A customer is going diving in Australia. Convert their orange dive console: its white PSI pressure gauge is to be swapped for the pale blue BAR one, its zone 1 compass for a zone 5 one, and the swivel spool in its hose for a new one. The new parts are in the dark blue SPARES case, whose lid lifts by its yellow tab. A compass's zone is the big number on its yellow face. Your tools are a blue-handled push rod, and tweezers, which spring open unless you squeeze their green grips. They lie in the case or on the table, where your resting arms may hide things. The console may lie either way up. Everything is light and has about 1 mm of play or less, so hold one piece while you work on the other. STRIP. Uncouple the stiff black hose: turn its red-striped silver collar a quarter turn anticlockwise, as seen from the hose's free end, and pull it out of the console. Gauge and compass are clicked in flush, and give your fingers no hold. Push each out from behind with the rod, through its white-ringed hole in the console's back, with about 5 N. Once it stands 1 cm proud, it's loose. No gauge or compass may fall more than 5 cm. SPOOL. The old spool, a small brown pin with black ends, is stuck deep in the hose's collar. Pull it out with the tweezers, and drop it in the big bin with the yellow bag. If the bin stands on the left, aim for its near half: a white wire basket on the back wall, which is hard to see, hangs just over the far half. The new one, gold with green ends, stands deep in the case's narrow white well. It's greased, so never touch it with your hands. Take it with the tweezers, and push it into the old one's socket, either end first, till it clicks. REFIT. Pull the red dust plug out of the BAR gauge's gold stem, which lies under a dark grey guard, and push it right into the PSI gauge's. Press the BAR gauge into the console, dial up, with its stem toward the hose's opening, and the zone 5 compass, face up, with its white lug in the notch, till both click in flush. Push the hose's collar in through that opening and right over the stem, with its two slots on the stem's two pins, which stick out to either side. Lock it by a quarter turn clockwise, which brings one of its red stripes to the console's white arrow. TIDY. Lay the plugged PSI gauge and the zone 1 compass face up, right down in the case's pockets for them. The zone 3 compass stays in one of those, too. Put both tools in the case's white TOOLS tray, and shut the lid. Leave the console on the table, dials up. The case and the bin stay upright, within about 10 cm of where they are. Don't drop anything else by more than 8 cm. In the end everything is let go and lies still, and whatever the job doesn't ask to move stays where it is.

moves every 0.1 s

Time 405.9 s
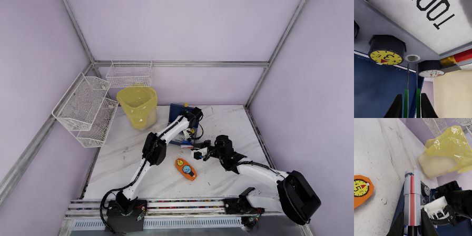C551 R528687352418538542501426568019 L512702402471580552413500451019

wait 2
L501503500
L501506500
L501507499
L501510499
L501512499
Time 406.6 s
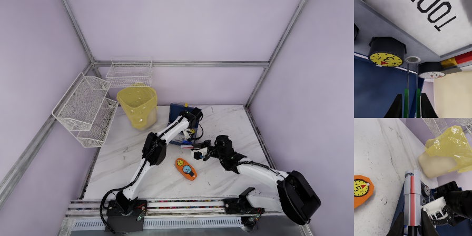C551 R528687352418538542501426568019 L512703402471580552413500451019

L501510499
L501506500
L501505500
L501504499
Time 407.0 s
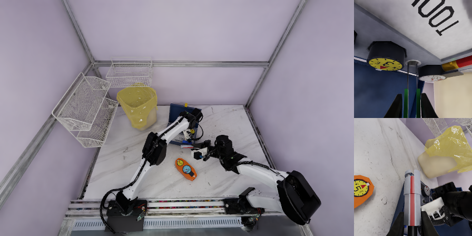C551 R528687352418538542501426568019 L512705402471580552413500451019

L500504499
L500504499
L500503499
hold
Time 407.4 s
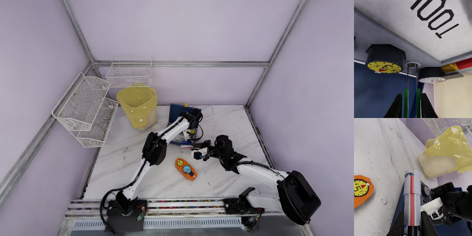C551 R528687352418538542501426568019 L512705402471580552413500451019

hold
hold
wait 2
L500503500
L500506499
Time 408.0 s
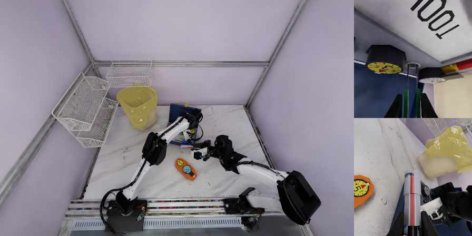C551 R528687352418538542501426568019 L512706402471580552413500451019

L500508499
L501508500
L501508501
L500507501
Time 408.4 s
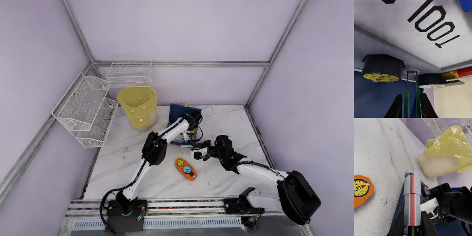C551 R528687352418538542501426568020 L512708401471580552413499451019

L500505501
L500503501
hold
hold
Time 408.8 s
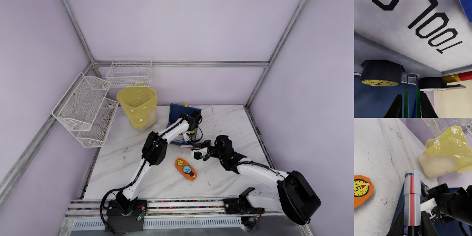C551 R528687352418538542501426568020 L512709401471580552413500451019

hold
L500500500500499500493
L500500500500499500493
hold
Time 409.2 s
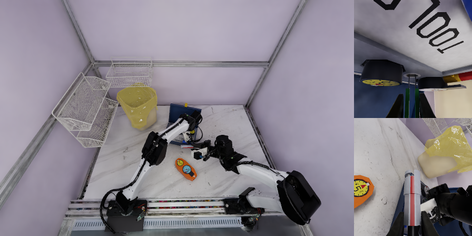C551 R528687352418538542501426568020 L512709401471580552413500451015

hold
hold
hold
hold
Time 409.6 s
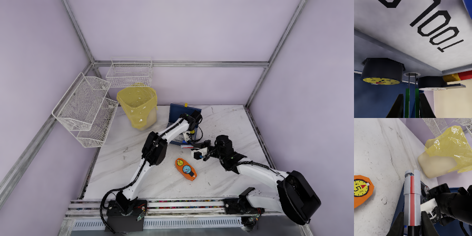C551 R528687352418538542501426568020 L512709402471580552413500451015

hold
L500502500
L500503500
L500503500
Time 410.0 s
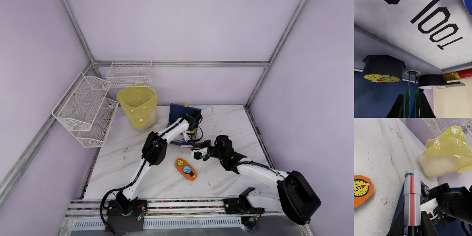C551 R528687352418538542501426568020 L512708402471580552413500450015

L500503500
L500503500
L500503500
L500503500
L500504500
L499504500
L499504500
L499503500
L500499500
L500495500
L500490500
L499488500
L498483499
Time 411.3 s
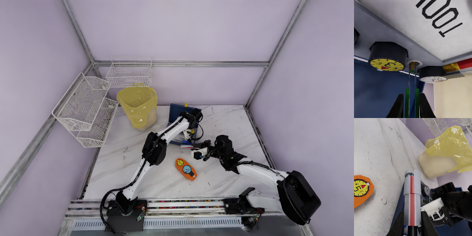C551 R528687352418538542501426568020 L512704402471580553413502450015

L498479499
L498475498
L497474496498500502500
L495486494496500503500
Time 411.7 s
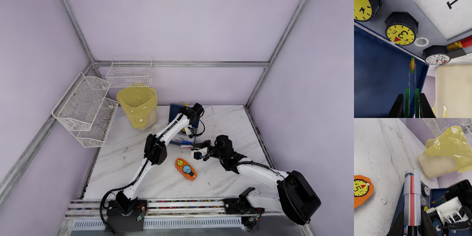C551 R528687352418538542501426568020 L514694404474579555413506450015

L493499492495500504500
L492509492494500505500
L494511493495501504500
L497509495497501503500
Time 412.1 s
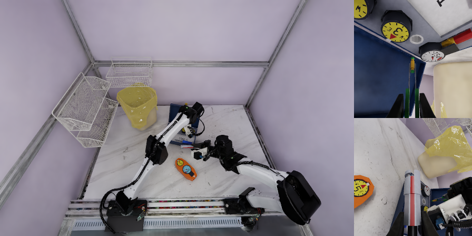C551 R528687352418538542501426568020 L512694402471580552413501450015

L498507497498501502500
L501495500
L501489503503500498500
L501489501
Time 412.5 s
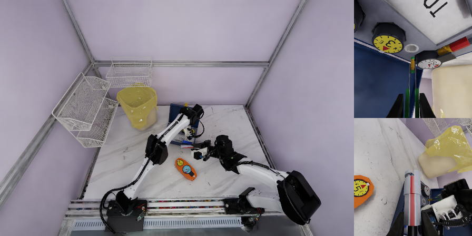C551 R528687352418538542501426568020 L512697402469581550413498450015

L501490501
L501490501
L500490501
L499491500501500499507
